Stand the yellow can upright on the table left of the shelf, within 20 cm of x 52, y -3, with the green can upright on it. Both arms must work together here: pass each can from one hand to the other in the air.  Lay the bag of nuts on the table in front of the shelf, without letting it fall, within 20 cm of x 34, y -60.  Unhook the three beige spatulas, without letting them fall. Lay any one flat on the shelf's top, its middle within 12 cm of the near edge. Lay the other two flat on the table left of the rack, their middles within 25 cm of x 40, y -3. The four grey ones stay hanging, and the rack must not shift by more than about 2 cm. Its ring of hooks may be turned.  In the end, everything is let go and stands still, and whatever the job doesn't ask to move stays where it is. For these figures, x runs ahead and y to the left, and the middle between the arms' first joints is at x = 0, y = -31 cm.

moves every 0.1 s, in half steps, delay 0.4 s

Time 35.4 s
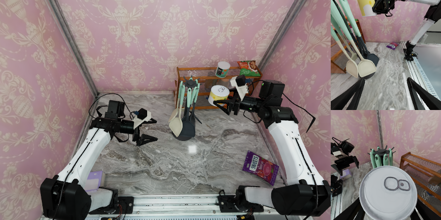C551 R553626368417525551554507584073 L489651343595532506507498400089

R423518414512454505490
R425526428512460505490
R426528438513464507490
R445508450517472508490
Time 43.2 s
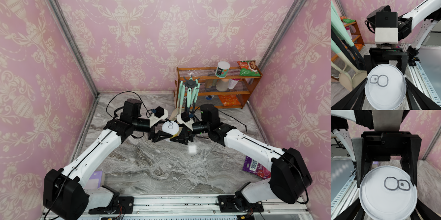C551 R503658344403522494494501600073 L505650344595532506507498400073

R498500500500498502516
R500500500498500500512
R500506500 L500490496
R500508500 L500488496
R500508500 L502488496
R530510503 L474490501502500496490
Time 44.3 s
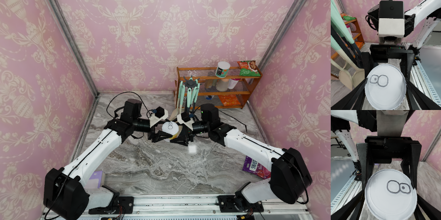C551 R503658344402521493493501600087 L503652345594534508509497400073

R561488494496510496500 L470518541504484496490
R559484498495514493500 L470518553506482497490
R560474506495518493500 L469526565504478496490
R571458511497526494500 L459538582502470498490
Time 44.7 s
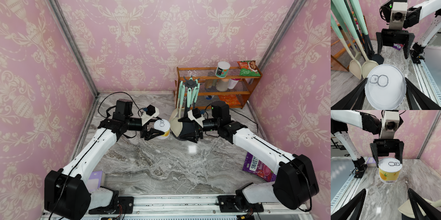C551 R515655348402521500500500600087 L494655351593534515517496402073

R555464508498522496500 L467530569502474498490
R555474514496522496500 L465526569502474498490
R557484528493524493500 L462522573504472498490
R570482543493530493500 L455530584504468498490
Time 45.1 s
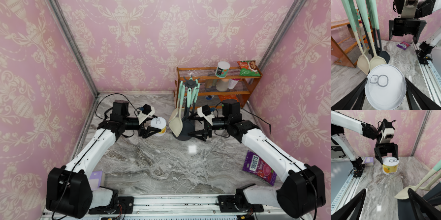C551 R525650349403523508509502600087 L490659358592533523525497403073

R555486534495524493500 L463526567504472498490
R550496537493522493500 L461528568504472498490
R553502548493524493500 L456524572506470499490
R564500563493528493500 L447530585506466499490
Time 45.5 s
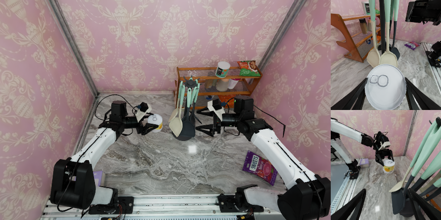C551 R534643353405523520521501598087 L485665367588533533536497407073

R551506550493522493500 L455524568506470501490
R547506549495520493500 L453522567506470501490
R551506556494522495500 L450520571508468499490
R561504569494526495500 L441526582508464499490
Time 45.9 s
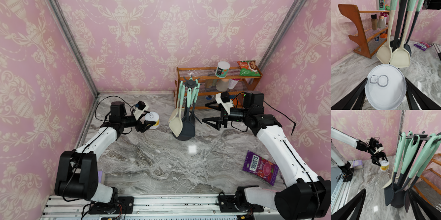C551 R542639360408525531532501595087 L480671376584534543547496412073

R549508555494522495500 L449522567506468501490
R546508557494522495500 L447520565506466501490
R548506561494522495500 L445516569508466499490
R560504577496526496500 L435524580510462499490
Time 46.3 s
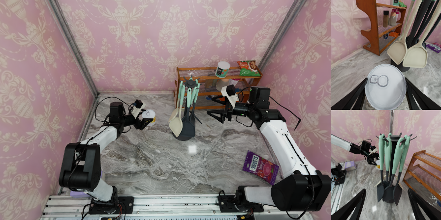C551 R549637369412526540542501591087 L475677384577534553558496419073

R550506559496522498500 L443520566508466499490
R548508559496522498500 L441514568510464501490
R552504566498524498500 L436506572512464501490
R560500583498526496500 L427512581512460501490
